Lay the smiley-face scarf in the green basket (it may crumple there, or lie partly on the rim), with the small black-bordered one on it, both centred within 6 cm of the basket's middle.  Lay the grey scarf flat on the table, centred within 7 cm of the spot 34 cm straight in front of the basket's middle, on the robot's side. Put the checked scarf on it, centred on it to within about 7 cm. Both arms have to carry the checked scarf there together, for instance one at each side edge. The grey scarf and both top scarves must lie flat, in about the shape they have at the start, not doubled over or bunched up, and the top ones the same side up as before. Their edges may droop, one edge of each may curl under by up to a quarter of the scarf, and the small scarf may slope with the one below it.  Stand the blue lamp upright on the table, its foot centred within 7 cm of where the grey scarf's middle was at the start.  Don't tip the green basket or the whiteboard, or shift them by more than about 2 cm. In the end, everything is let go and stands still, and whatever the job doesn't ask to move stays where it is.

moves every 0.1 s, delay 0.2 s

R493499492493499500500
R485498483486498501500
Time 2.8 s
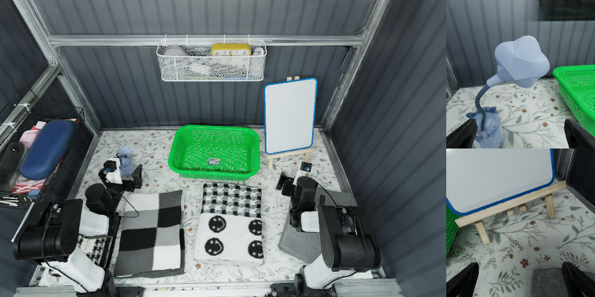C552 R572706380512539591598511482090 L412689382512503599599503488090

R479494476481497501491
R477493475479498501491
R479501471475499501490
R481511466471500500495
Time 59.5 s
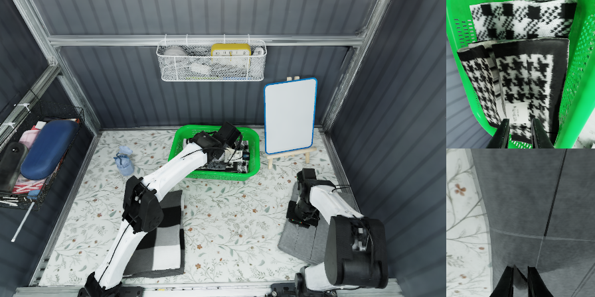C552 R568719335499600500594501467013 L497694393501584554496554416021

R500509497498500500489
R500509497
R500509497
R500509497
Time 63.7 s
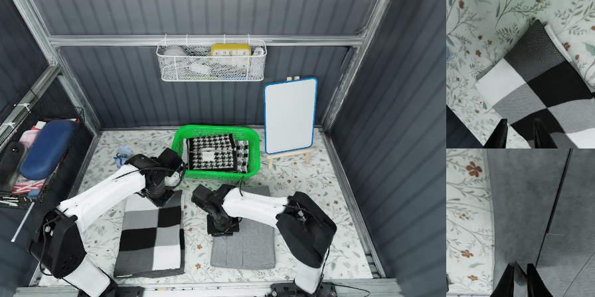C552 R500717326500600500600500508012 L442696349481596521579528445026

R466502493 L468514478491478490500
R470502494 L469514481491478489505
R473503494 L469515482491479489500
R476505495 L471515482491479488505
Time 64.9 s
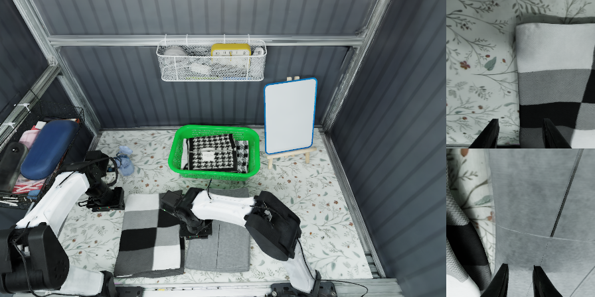C552 R479718324499600500600501508025 L405701341503600506599496513044

R493477498498499502507 L509511487493502495500
R490483498497498504507 L508511487493501496500
R491486498497498504500 L507511487493501496500
R486487501498498506507 L506509489493501497500
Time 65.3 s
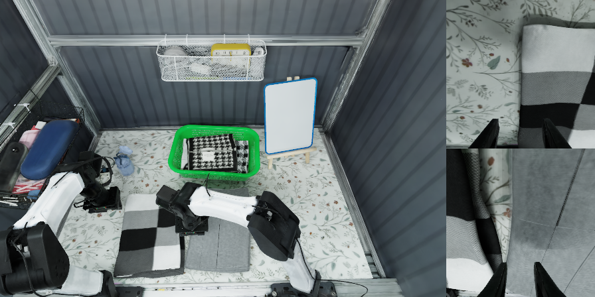C552 R475711324496600500600504508032 L406701341506600506599494513044

R486491502498498506507 L504506492494501498500
R484492503498497506500 L503504494496501499500
R488495503499497504500 L501502496
R489497502499497504507 L500501498
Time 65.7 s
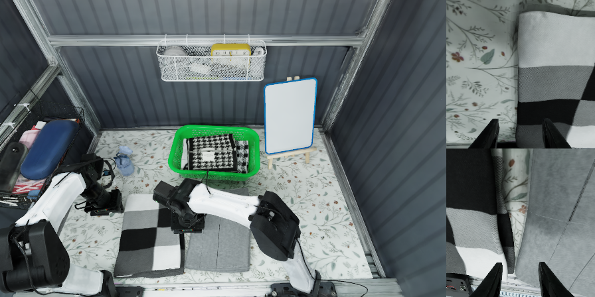C552 R470707325488599498599512509038 L407703339508600501599492513044

R490498502499497503507
R489497503499497504500
R488496504500497504500
R489497503500497504500
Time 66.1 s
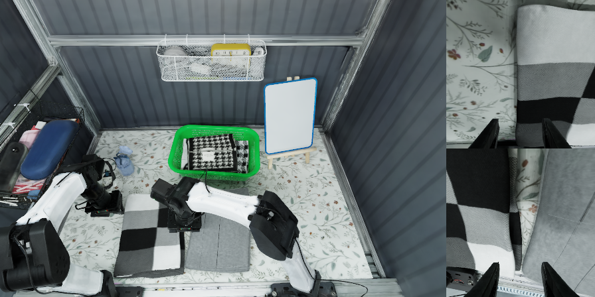C552 R468705325485599497598515510045 L407704338508600500599492513044

R489497504500498504500
R490498504500498504500
R492499504500498503500
R494500503
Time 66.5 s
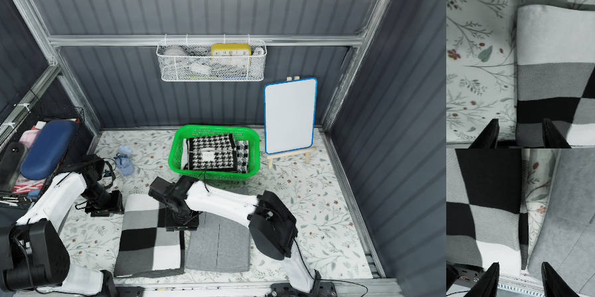C552 R465704325482598497598518510045 L407704338508600500599492513044

R496500504
R497500504
R497500504
R497500504
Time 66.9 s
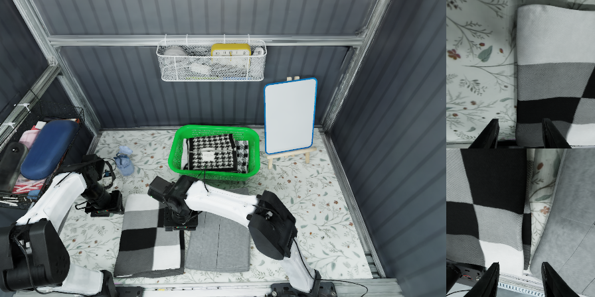C552 R465704325481598496598519511045 L407704338508600500599492513044

R497500503
R498500502
hold
hold
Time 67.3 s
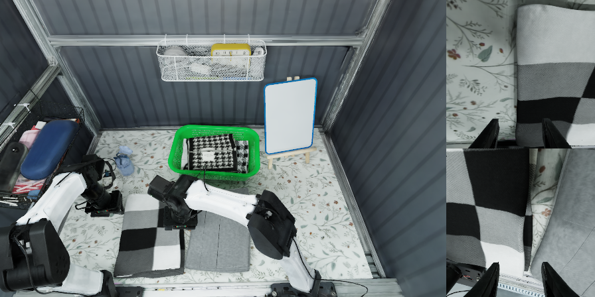C552 R464704326481598496597520512045 L407704338508600500599492513044

hold
hold
R499510497500502500500 L502509499500502498500
R497521493500504500500 L505521498500504495500
R496532489499506499500 L508531498501505493500
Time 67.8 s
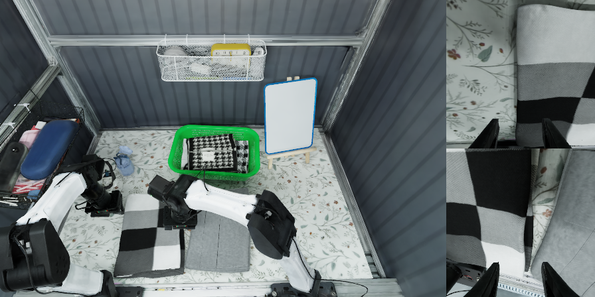C552 R464704326480598497597520512045 L407704338508600500599492512044

R497538488499508498500 L509534501502506491500
R496528489499507499500 L507525506504504493500
R495526491500506500500 L506522509505504493500
R496523493501506500500 L506520511505504494500
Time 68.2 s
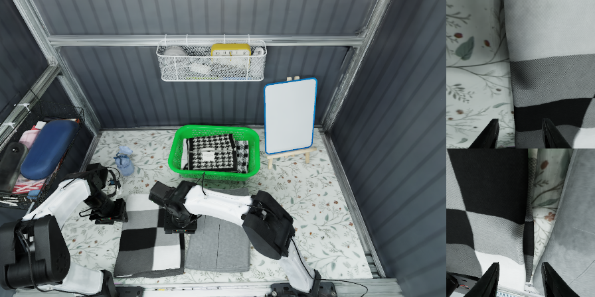C552 R463713324481598496598520508045 L410714334514599495599486508044

R497525494501506500500 L507522508504503494500
R499523493501505499500 L506517507503502495500
R499522495501504498500 L505514507504501496500
R499519497501503498500 L504513509504500497500
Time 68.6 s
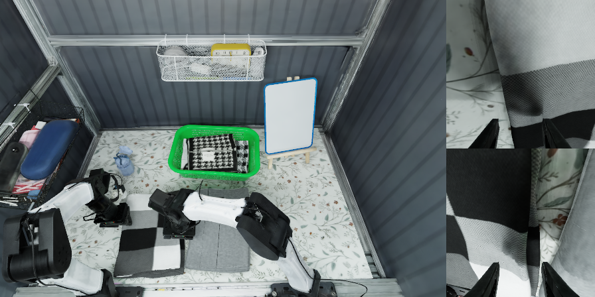C552 R461719323479598497598521504045 L411721334518598496598482504044

R500519497501503498500 L505515507503500498500
R501520497501502498500 L505515506
R502520496 L505515506
R501521495501502498500 L505517504
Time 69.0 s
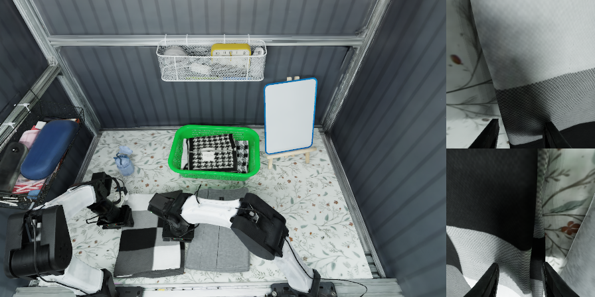C552 R460723323478598497598522503045 L412724335519598498598481503044

R502521495500502497500 L505516504
R504521495500502496500 L505513503
R505521495500501496500 L505511503
R505521494500501496460 L504511503500500498460
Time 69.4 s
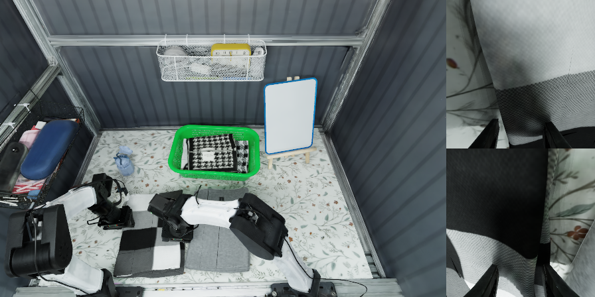C552 R459724323477597498597523503045 L412725335519598499598481503044

R505521494500501496460 L504510503500500498460
R506521495500501496474 L501512501499500500474
R506521495500502496492 L503512496497500500492
R506521495500502496492 L503511496497500500492
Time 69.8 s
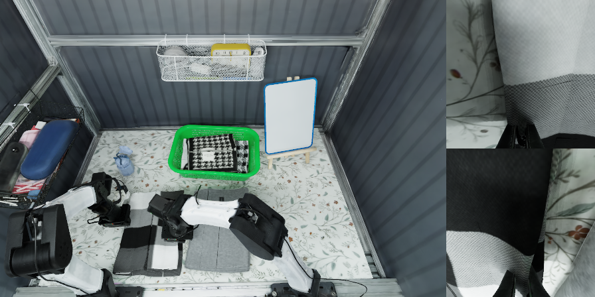C552 R458724323477597498597523503009 L412725337521598502598479503008

R506520495500502496492 L503511496497500500492
R506520495500502496492 L503511496
R506521495500502496492 L503511496
R506521495500502496492 L503511496
R506521495500502496492 L503511496
R500500500500500500492 L500500500500500500492
hold
L500499500
hold
R500501498
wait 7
R501492500500501498492 L500490500498501499492
R501482500500502497492 L500480500497501498492
R500467500500502500492 L502466499497501495492
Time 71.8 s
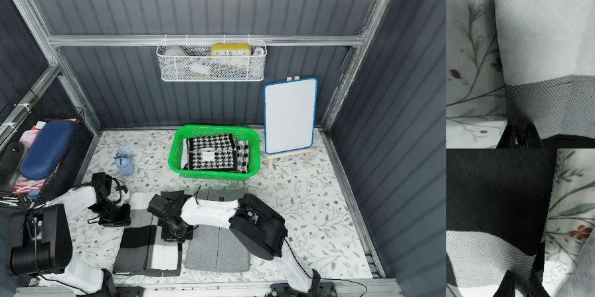C552 R458723323476597498597524504009 L412725338521598502598479504008

R499456500501502503492 L505456498498501493492
R501444500500501506492 L511444496498501490492
R502428500501501510492 L516436496499500488492
R510422500501501511492 L523440495499500489492
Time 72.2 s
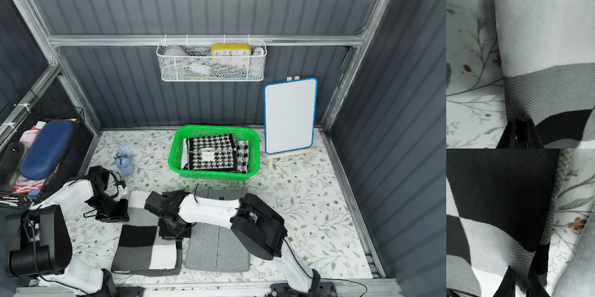C552 R458718323478597497597522502009 L412714339524597500597476503008

R520426498500501510492 L529448494499500490492
R531443497499500506492 L534461495499499493492
R537459498 L537469496498499495492
R542472499 L537476496498497497492
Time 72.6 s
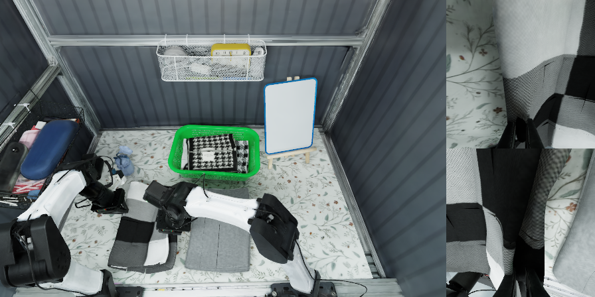C552 R459699323468595499595532502009 L419699340531595500595469500008

R543476500 L536479497498496497492
R542477501501500501492 L535482498499495498492
R541477501 L535483499499495498492
R541480502502500503492 L536486500499495498492
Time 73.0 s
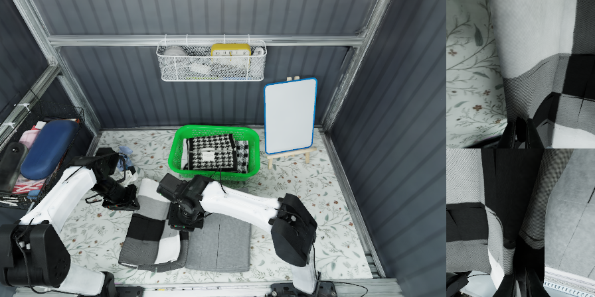C552 R470696322469595496595531500009 L430695339532595498595468498008

R541483503503500503492 L536489501500495498492
R540485504503500503492 L535491503500495498492
R539486504503499503492 L535493503500496498492
R539486505504499503492 L535494504499496499492
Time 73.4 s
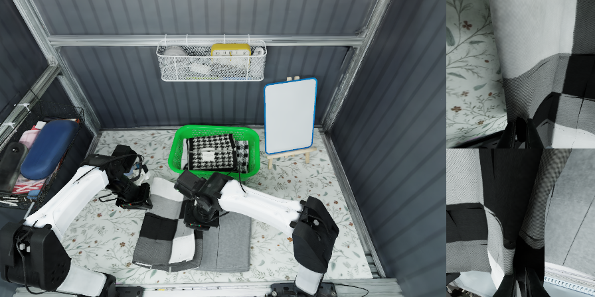C552 R480694322469595495595531499009 L441693339532595498595468498008

R539487504504499503492 L535497504499496499492
R540488503504499503492 L535499504498496500492
R539489503504499503492 L535499503499496500492
R539492504504499502492 L535500504499496500492
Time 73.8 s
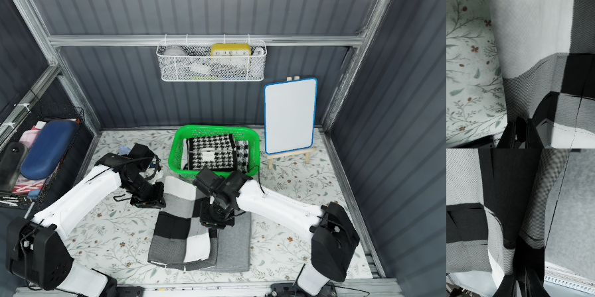C552 R493693323469595495595531498009 L453692340534594499594466498008

R538494504504499502492 L534501504499496500492
R537498503504499501492 L533505504499496501492
R537501503504499501492 L533508504499496501492
R534505502504499501492 L530512503499497501492
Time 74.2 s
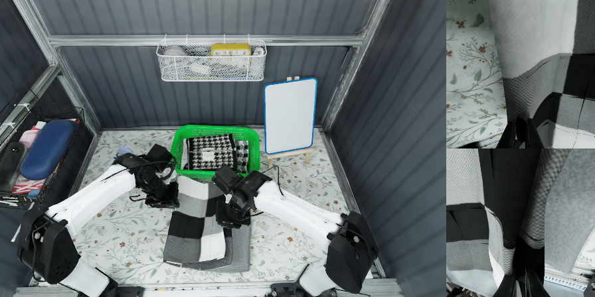C552 R505694324469595495595531497009 L464694340533594499594467498008

R532509502505498501492 L528515503499497501492
R525515503505498500492 L520521503499497503492
R517520504506498499492 L513526504500497504492
R510522506506498498492 L504529505501497505492
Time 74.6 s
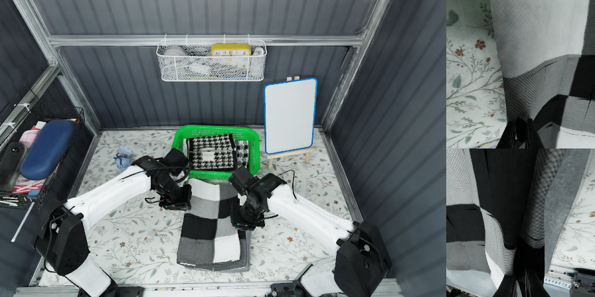C552 R515699323471596494596529496009 L473699340531595497595469498008

R507523506506498497492 L498532504501497506492
R506523506505498497492 L497531505501498506492
R507524506505498496492 L497530505502498506492
R504516506505499497492 L499520505502498504492
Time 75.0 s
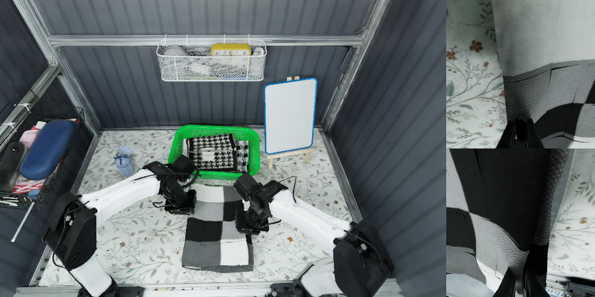C552 R518706323475597495597525497009 L473707340526596497597474499008

R502507506505499499492 L500512504502498503492
R501501506505499500514 L501505503501499502514
R502499505504499500514 L501504502501499502514
R502499504503499500512 L501504501500499501511
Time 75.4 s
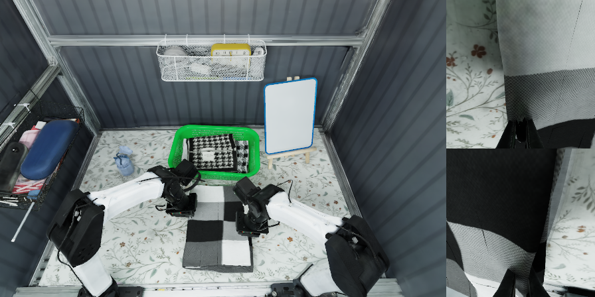C552 R519711324478597496597522498010 L472712341523597498597477499009

R502499501 L501504501
R502499499 L501504502
R501499498 L501503502
R501486498 L501487502
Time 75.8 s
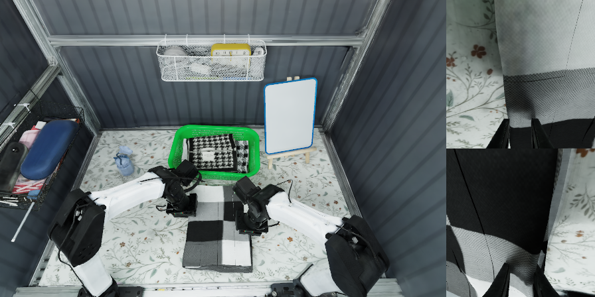C552 R519711325478598499598522499021 L472713341522598498598478499021

R501471498 L501472502
R500458499 L501459502
R499450500 L501450501
R502465497 L498462497
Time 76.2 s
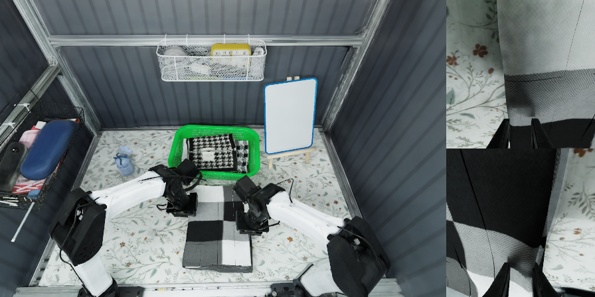C552 R519706325478598499598522500021 L473709342522598498598478500021

R504481493 L496474494
R506494491497500498500 L495485493
R504495494 L497487495
R502495497 L498487498
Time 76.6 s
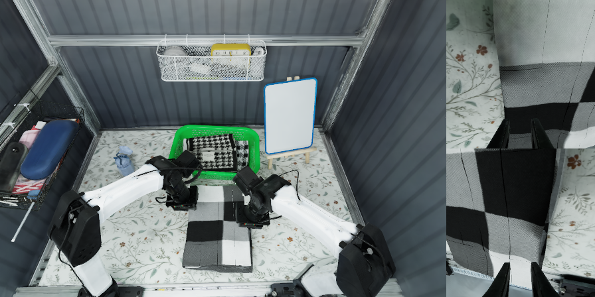C552 R519699325478597500597522500021 L473703342521598497598479500021

R501494498 L499487499
R500494499 L500487501
R499495500 L501490501
R499496501 L501495501
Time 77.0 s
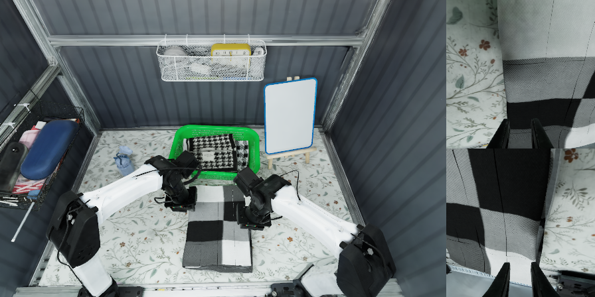C552 R520698325478598499598522500021 L473701341521598497598479500021

R499498501
hold
hold
hold
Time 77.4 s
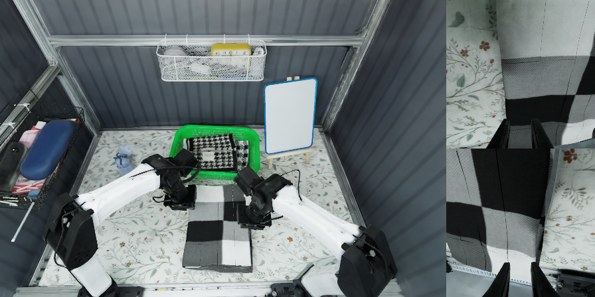C552 R520697325478597499598522500021 L473699341522598498598478500021

hold
R508490502505502499500 L489501505506500501500
R516479504511504497500 L479499510512499502500
R524469505516505496500 L469499514518499503500
R528465505518505495500 L465497519521500503500
R531468505517506493500 L465498523523500504506
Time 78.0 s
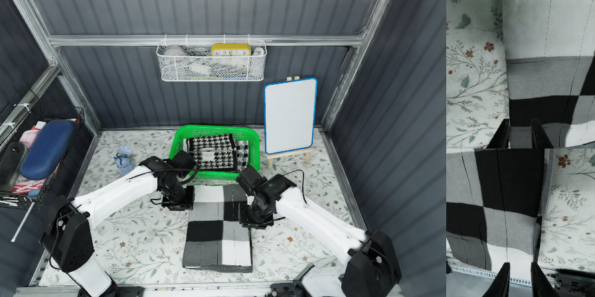C552 R522692325478597508598522500021 L468699341520598505598480500021

R531471506517506492500 L466499525524501504506
R531472506517507491500 L467500525524501505506
R532471507517507491500 L466498527524501505500
R532469508518507492500 L467497528525501505500
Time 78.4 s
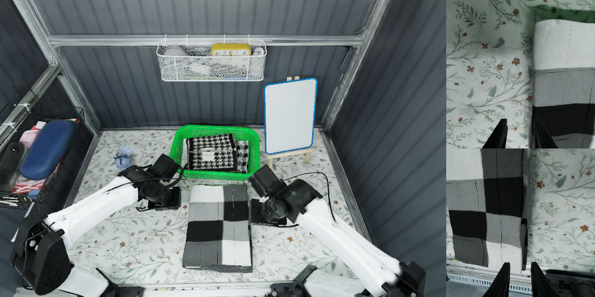C552 R530681326482594527598519500021 L457698344517595524598483497027

R532469509518507492500 L467496528525501504500
R531469508518507492500 L467495527525501505505
R532469509518507491500 L468494528525501505505
R532468509519506491500 L469493528526501505505
